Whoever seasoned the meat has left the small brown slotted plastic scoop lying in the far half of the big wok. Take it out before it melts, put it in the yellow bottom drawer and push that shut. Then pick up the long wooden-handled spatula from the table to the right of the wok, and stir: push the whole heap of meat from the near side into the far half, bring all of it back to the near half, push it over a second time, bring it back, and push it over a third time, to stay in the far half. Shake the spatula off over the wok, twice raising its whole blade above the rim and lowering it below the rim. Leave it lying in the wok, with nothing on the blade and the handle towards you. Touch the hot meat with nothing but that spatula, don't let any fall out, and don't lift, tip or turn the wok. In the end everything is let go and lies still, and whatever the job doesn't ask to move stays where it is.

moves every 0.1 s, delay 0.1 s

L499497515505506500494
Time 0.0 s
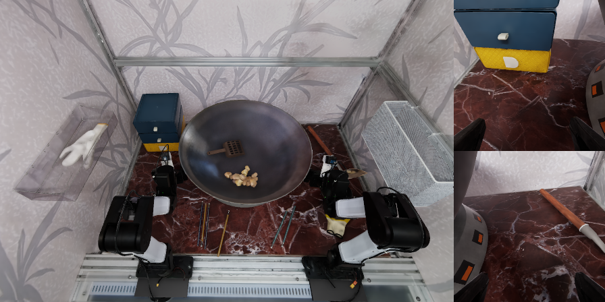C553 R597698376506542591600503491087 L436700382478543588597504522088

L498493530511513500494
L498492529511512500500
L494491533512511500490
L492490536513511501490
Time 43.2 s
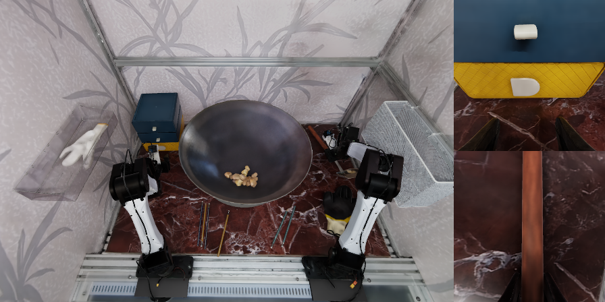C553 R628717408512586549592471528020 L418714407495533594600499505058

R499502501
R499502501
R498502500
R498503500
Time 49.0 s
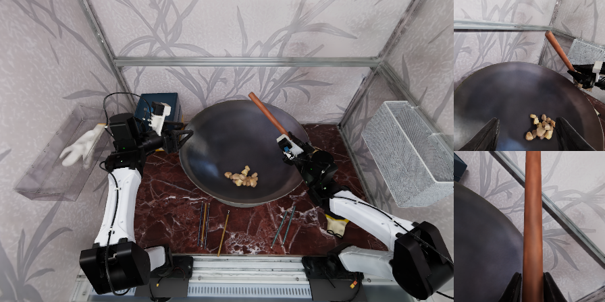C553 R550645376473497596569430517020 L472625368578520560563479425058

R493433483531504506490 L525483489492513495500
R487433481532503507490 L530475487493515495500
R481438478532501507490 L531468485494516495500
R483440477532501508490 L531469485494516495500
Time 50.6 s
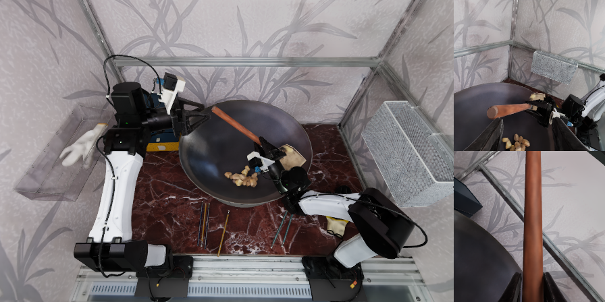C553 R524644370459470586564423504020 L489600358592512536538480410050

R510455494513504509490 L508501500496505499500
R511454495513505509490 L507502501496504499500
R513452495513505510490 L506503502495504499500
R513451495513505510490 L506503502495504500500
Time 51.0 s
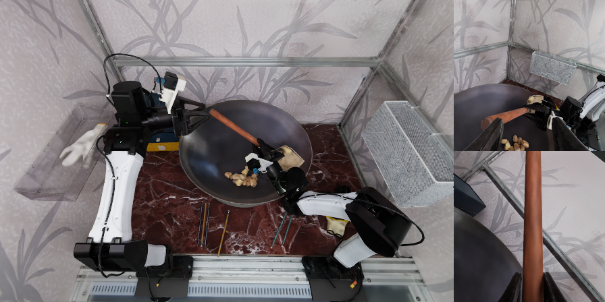C553 R523646369458471586563423505020 L490599357593512535537480409050

R513451494513505510490 L506503502496504500500
R513451495513505510490 L506504501496504500500
R513454494512504510490 L505505500496503500500
R511462494510503508490 L503504500497502500500
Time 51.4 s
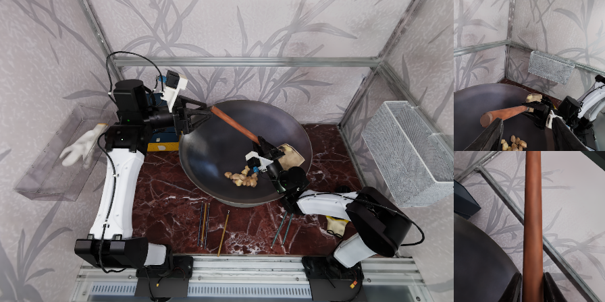C553 R524641370460466585565424500020 L491599358594513533535478409050

R509474494507502506490
R506485496504501503490
R503495498
hold
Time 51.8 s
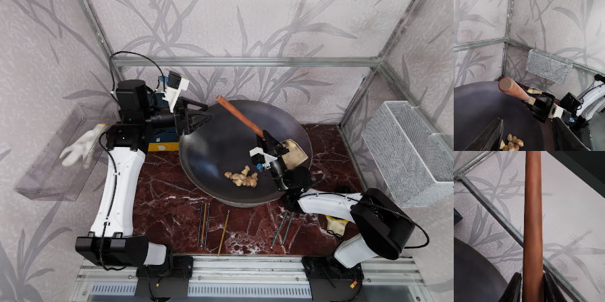C553 R526632368465456583570429492020 L492600358594513531534475409050

R499504501
R498505502
R498505502
R498505501
R499505501
R499504501
R499504501
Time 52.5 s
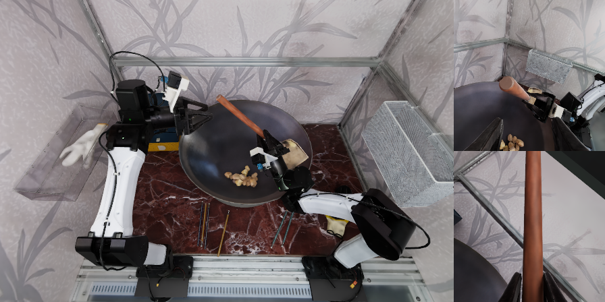C553 R526632368465457583570429493020 L492600357594513531534476409050

R500503501
hold
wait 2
L506499513497503500494
L513498527494506500494
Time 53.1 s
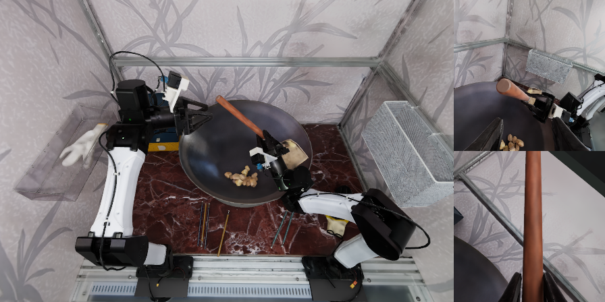C553 R526633368465458583570429493020 L492600358594513531534476409049

L517500535490509500500
L512506526490507501500
L515509511491504501500
L518506499495502500500
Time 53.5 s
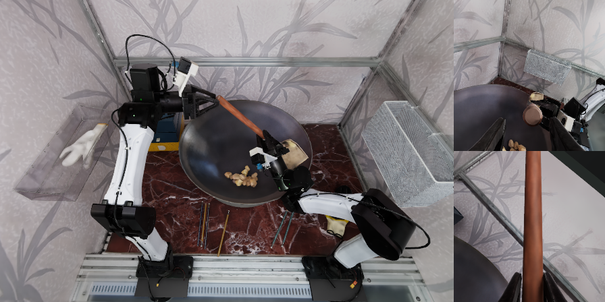C553 R526633368465458583570429493020 L497600369596515523527470409045

L520501496
L512501500
L508501503498497500500
L507501504498497500500
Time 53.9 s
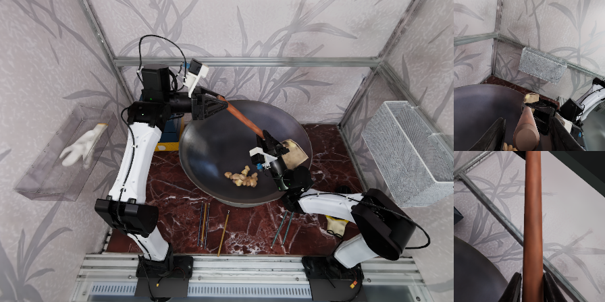C553 R526633368465458583570429493020 L502600368597515520524469408045

L509502504498497500500
L508503505498497500500
L505504506498497500500
L505505506498497500500
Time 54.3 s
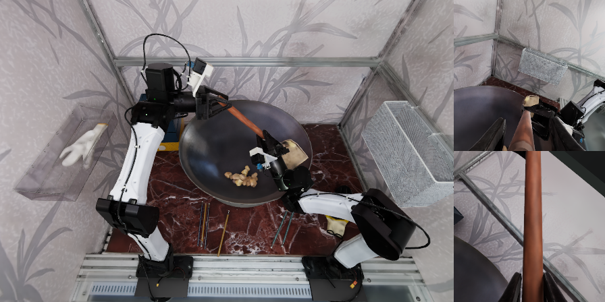C553 R526633368465458583570429493020 L505599368597515520524470408045

L506506507498497500500
L506506506497498500500
L504505506497498500500
L502505506497498500500
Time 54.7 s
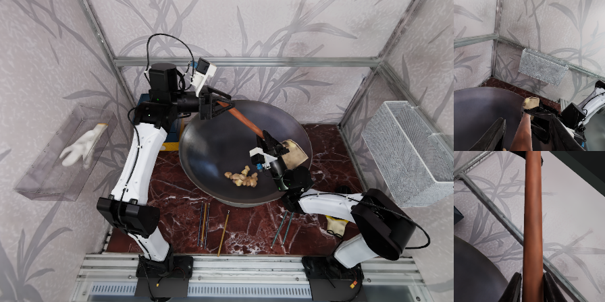C553 R526633368465458583570428493020 L508599368597515520524470408045

L501505507498497500460
L500505506498498500460
L500505505498498500477
L500505504497499500482
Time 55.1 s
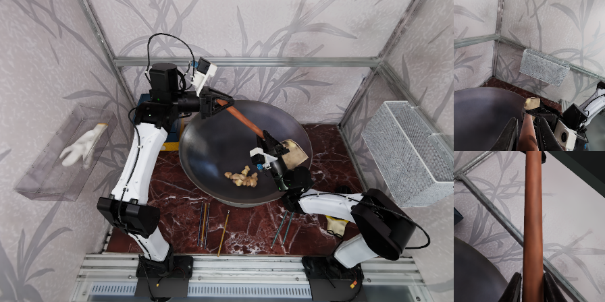C553 R526633368465457583570429493020 L508599368597515521525470408019

L500505504497499500482
L500504504498499500482
L500504503
L500504503
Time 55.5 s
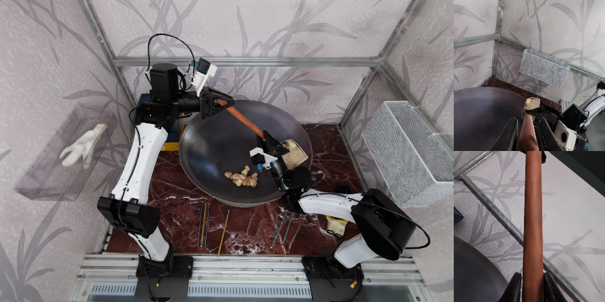C553 R526633368465458583570429493020 L508600369597515521525470408019

L500503502
L500503502
L500502501
L500502501
L500502500
L500502500
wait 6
R500498500500500501531
R500498500500500501531
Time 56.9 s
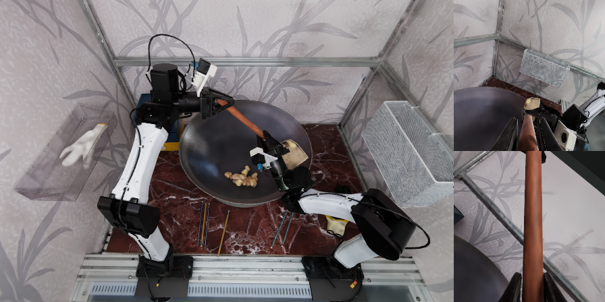C553 R526633369465458584570429493025 L508600369596515522526469409019

R499499500500500501525
R498505501 L500491496504501499490
R499504501 L499487494506501499490
R500504501 L499487494506501499490
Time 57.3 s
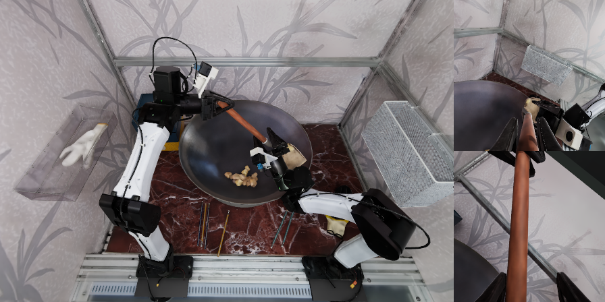C553 R526632368465456583570429493050 L508604371596518522527464411019

R504508492 L499488494506501499490
R508513483 L499488494505501499490
R514520473 L499488495505501499490
R517523468 L499488495505501499490
R512530481491498497500 L499489495505501499490
R506534495484495495500 L499492496503501499490
